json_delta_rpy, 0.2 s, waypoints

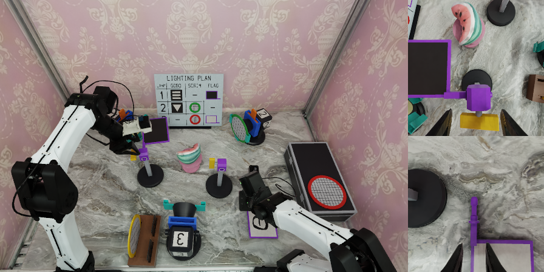R 257 -217 57, 54 0 -84, -1 -100 0, 26. L 382 181 202, 8 -49 -87, -99 -17 0, 56. Camera -127 -39 879, 63 -1 -77, -1 -100 1

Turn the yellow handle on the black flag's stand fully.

{"right": {"position": {"x": 11.2, "y": 0.9, "z": -26.3}, "rotation": {"roll": -0.4, "pitch": -0.2, "yaw": 0.1}, "grip": 0.27}, "left": {"position": {"x": 0.8, "y": 17.3, "z": -9.5}, "rotation": {"roll": 0.1, "pitch": 0.4, "yaw": 0.0}}}
